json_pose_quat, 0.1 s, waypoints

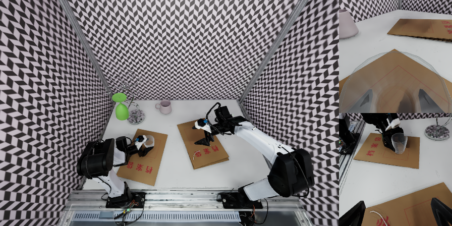R 292 -77 178, -1 84 -54, 100 0 -2, 93. L 307 210 34, 51 -80 -30, -84 -54 0, 67. Camera -42 66 798, 63 1 -78, 0 -100 -1
{"right": {"position": [0.292, -0.077, 0.178], "rotation": [0.347, -0.623, -0.616, -0.334], "gripper": 0.093}, "left": {"position": [0.307, 0.210, 0.034], "rotation": [0.284, 0.708, -0.388, 0.518], "gripper": 0.067}}

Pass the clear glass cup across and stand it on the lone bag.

{"right": {"rotation": [0.345, -0.623, -0.619, -0.331], "gripper": 0.094}, "left": {"position": [0.302, 0.211, 0.030], "rotation": [0.287, 0.713, -0.383, 0.513], "gripper": 0.056}}
